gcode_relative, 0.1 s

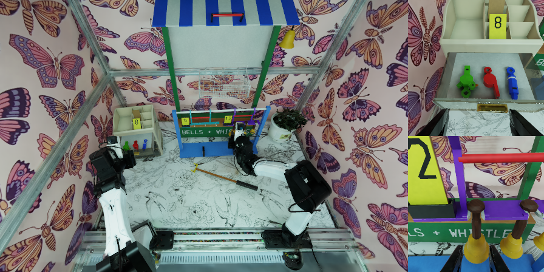R 473 -107 203, 98 3 -19, 3 -100 0, 26. L 310 424 264, 87 16 -46, 18 -98 0, 63. Camera -115 62 903, 63 0 -78, -1 -100 -1

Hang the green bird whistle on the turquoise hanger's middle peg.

T1 G91 G1 X0.0 Y0.0 Z0.0 A0.0 B0.0 C0.0 S26.3
T2 G91 G1 X8.8 Y5.0 Z5.7 A-0.6 B3.6 C0.3 S61.5
